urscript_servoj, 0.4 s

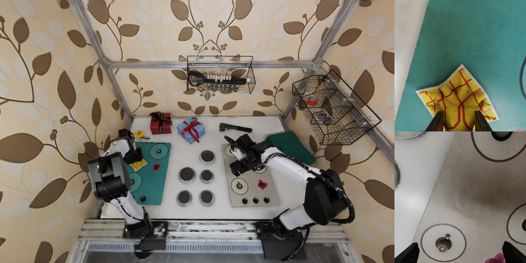R joints 28 88 62 -52 1 1, 269 -161 104, 18 9 -98, 46 -89 0, 93. L joints 18 101 66 -42 -1 -1, 341 419 61, 20 8 -98, 33 -94 -1, 33. Camera -117 54 888, 63 1 -78, 1 -100 -1
servoj([0.4889, 1.5379, 1.0786, -0.9145, 0.0139, 0.0128]) # right
rq_move(0) # right
servoj([0.3148, 1.7685, 1.1518, -0.7306, -0.0097, -0.0213]) # left
rq_move(164) # left

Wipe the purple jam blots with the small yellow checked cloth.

servoj([0.3831, 1.8259, 1.1830, -0.7619, 0.0085, 0.0129]) # left
rq_move(255) # left
